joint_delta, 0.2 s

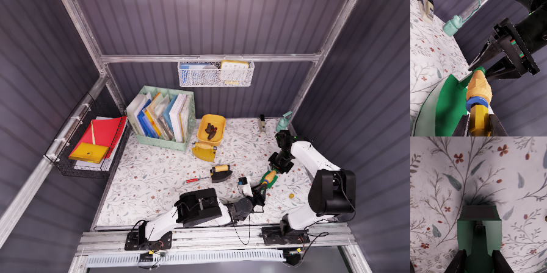R joints -2 90 67 -65 1 44, 278 -317 102, 1 -1 -100, -73 -69 0, 24. L joints -78 136 65 72 -32 -49, 196 -231 100, 69 -73 0, -46 -43 78, 18. Camera -118 57 883, 63 -2 -78, -4 -100 0

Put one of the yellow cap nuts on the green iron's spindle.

R497503503493491492491 L504503516478497864493
